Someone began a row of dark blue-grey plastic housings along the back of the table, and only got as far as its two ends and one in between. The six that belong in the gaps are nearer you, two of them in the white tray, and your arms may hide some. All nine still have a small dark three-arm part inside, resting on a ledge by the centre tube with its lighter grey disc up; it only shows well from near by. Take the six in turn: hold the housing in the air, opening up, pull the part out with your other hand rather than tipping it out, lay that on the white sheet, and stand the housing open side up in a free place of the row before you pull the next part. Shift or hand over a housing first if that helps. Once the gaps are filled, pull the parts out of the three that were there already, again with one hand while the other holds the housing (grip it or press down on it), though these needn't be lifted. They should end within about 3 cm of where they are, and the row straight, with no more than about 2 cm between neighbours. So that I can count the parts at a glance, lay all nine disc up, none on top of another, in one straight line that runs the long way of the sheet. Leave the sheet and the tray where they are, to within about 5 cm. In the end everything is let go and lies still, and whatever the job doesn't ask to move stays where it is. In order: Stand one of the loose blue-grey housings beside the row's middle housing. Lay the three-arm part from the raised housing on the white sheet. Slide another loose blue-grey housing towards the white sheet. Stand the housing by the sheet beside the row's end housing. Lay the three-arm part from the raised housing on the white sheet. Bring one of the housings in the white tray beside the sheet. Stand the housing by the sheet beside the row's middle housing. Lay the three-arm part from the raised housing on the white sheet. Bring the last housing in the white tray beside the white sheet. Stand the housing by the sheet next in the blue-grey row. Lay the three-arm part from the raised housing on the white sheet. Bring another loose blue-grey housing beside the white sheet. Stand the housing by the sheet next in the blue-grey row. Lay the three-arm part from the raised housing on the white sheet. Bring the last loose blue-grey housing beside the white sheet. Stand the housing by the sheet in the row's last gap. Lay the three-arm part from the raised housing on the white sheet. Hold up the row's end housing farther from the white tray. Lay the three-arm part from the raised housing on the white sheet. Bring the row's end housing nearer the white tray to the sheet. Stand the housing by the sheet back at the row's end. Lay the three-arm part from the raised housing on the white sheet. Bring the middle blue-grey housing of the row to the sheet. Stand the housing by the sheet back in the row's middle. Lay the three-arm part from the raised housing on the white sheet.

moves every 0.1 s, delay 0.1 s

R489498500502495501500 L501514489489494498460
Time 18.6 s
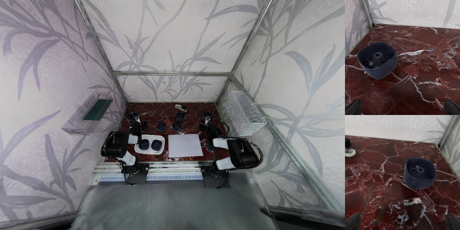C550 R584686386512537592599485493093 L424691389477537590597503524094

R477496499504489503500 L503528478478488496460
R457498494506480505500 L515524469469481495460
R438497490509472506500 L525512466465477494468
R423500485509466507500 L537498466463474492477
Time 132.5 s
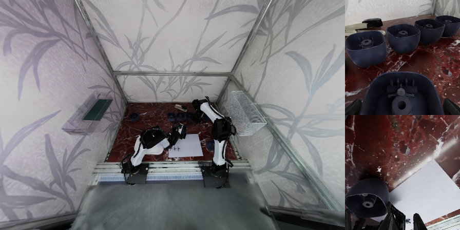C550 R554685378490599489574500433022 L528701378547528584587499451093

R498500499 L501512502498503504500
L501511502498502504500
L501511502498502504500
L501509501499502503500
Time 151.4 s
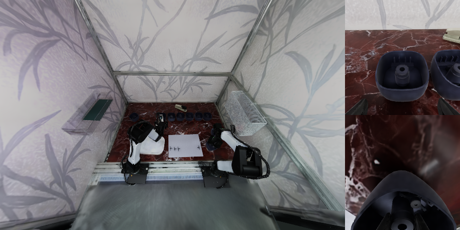C550 R592704338505600506577500436025 L477698401497531595600501503080

R490486503499497500500 L523478476499510501500
R483480507499494500500 L532475465498515502500
R467476518499488500500 L544479454497520502500
R456475524499484500500 L551485448497523503500
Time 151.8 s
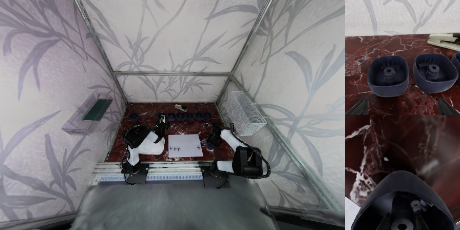C550 R589700340505600506579500439025 L485689393507529596600500493080

R446479529498479500500 L557492444498525502500
R442482531499477500500 L559497442499527502500
R439488533499476500500 L557503444500526501500
R438492534499475500500 L554505448501524499500
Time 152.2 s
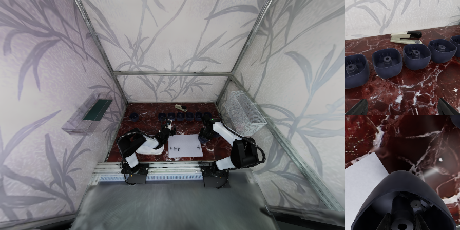C550 R571693352503600508591501459025 L504684375532528591595499467080

R437498534499474500500 L542516461502519498500
R437502534499473500500 L532527473502514498500
R437508532498473500500 L516539486500508501500
R437512532498472500500 L506539493499505503500
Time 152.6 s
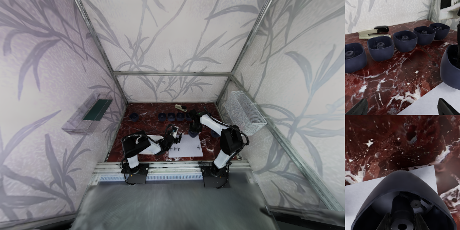C550 R548692367501600509599500487025 L516692361548529583587500450080

R442514529498474500500 L503523497500503501500
R446515525498477501500 L504512498500503501500
R460514517499483501500 L504506498500503500500
R470514510499488501500 L504505498500503501500
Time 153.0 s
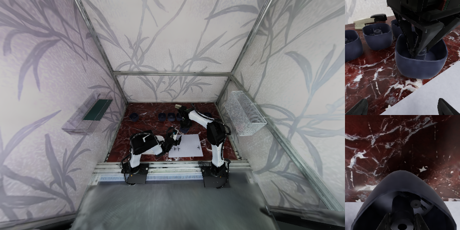C550 R533697378500600510600499506025 L516697361548530582586500450080

R483512502499492501500 L504506498500503501500
R489511500499495502500 L504506498500503501500
R493509497499496502500 L504506498500503501500
R494509496499496502500 L503506498500503501500
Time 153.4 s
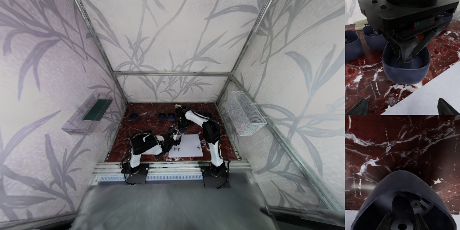C550 R529700380500600509599499512025 L516697361548530582586500450080

R495510495498496501500 L503506498
R495511493497497501500 L502504498
R495510493497497501500 L501502499
R496510493497497501500
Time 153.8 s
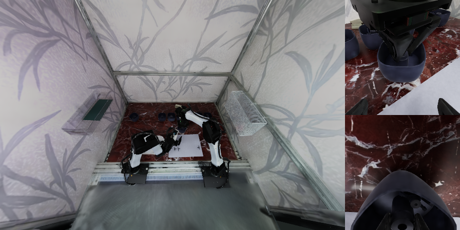C550 R528701380500600510599499512025 L517698361550531581585501448080

R496510493497497501500
R496509493497497501500
R496509492497497501500
R496509493497497501500
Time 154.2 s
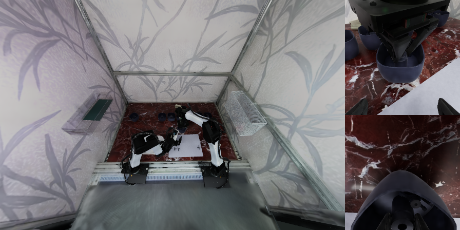C550 R528701380499600510599499512025 L517698361550530581585501447080

R496508493497497500500
R496505496
R497502497
hold
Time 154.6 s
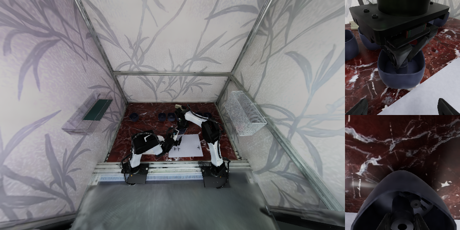C550 R528704378499600507599500515025 L517698361550530581585501447080

hold
hold
hold
R501499500501501500514 L500500500500500500514
R501499500501500500513 L500500500500500500514
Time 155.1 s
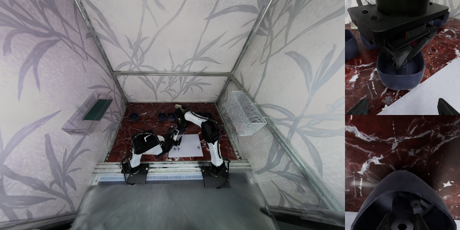C550 R527704378499600507599500515027 L517698361550530581585501447083

R501498500501501500509 L499500500500500500508
R500496501
R502491499500501500500
R504487496498501499500
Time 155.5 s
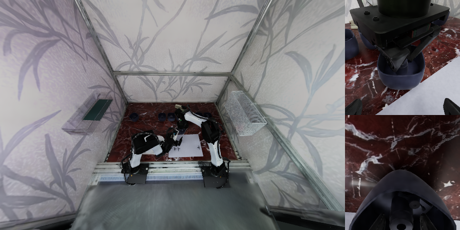C550 R527704378499600506599500515037 L517699360550531581585501447093

R507476495497505498500 L502500504
R510465495496509499500 L503502508500499500500
R518458497495521500500 L505502511
R527457495493532500500 L509499513
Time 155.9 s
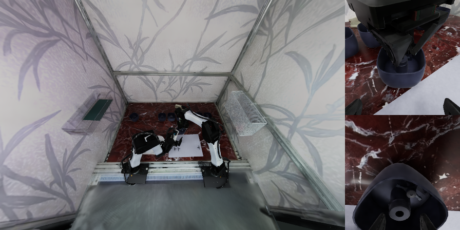C550 R528700377501600504599499512037 L517700360550532581585502447093

R542460494489546502500 L507496512
R552463495487555503500 L505495509
R555468497488556505500 L502496506
R551472497489552506500 L502497505
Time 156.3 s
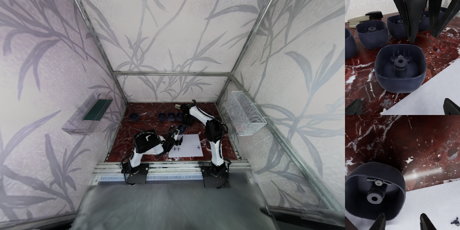C550 R540692378499600494596499471037 L518700362550531581585501448093

R538476498493538506500 L502497505
R527480497496526505500 L502497505
R513485496497514503500 L502497505
R505488494498507502500 L501499503
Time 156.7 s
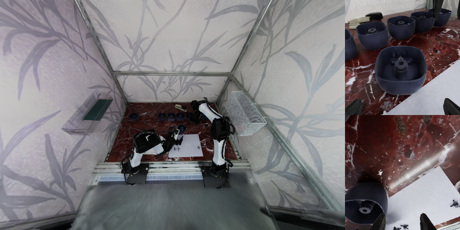C550 R554688380492599490578500437037 L519700363550530581585501448093

R501490493498504501500
R501490495499503501500
R502491495499503501500
R502490495
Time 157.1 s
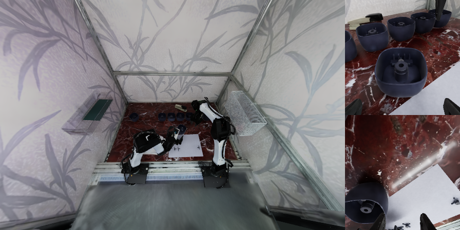C550 R554688379491599489576499435037 L519699364550531581585501448093

R501491496
R501492497
R500495499
hold
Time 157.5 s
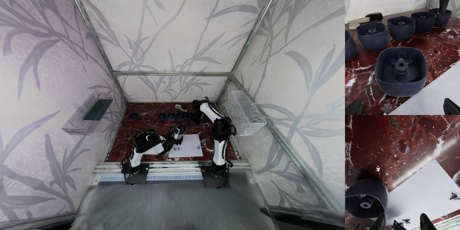C550 R554685377490599488575499434037 L519700364550531581585501448093

hold
R500500502
R500500502
R500500502
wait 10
R491501500499501500485 L502500502
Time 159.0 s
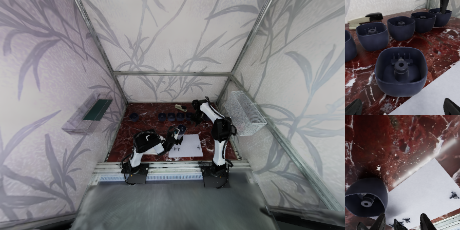C550 R554685378490599488575500433037 L519700364550531581585501448093

R481501499498502499484 L503501503
R463502501498502499491 L506504509500501500500
R447507499496502499500 L507507513
R445512498495501498500 L510509518
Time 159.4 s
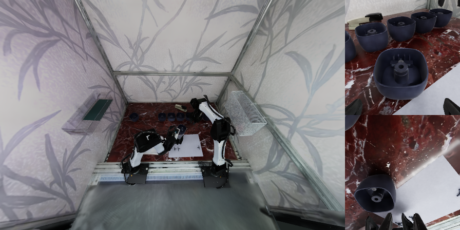C550 R548682380489599492574503433022 L520700365549531581585501448093

R452513496495501498500 L512509520500502500500
R471512494495501498500 L515506520
R485510493496501498500 L515505519500502500500
R495510492496501498500 L514503516
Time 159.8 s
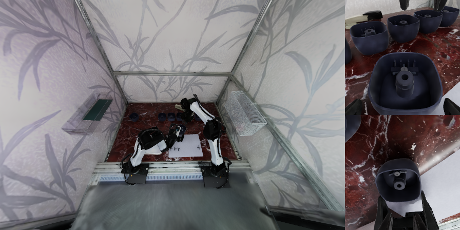C550 R532683380489599492575503434022 L523703373549531581585501448093

R497510493496500498500 L513503514
R499511494496500498500 L509503510
R499511494496500498500 L507503508499500501500
R499511494496500498500 L504503503
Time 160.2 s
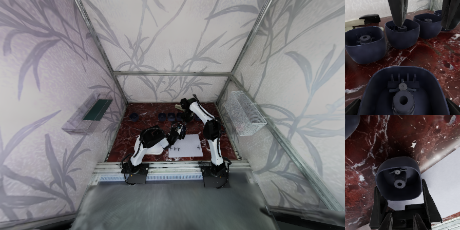C550 R532683380489599492575503434022 L527703378550530581585500448093

R499510494496499498500 L502503501
R499510494496499498500 L500503499
R499510494496499498500 L500502499
R499510495497500498500 L500502499
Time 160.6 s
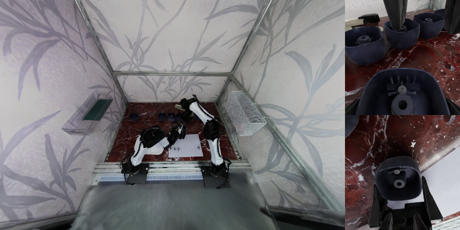C550 R532683380489599491575502434022 L527703379550531581585501448093

R500507496 L500502499
R501504498
hold
hold
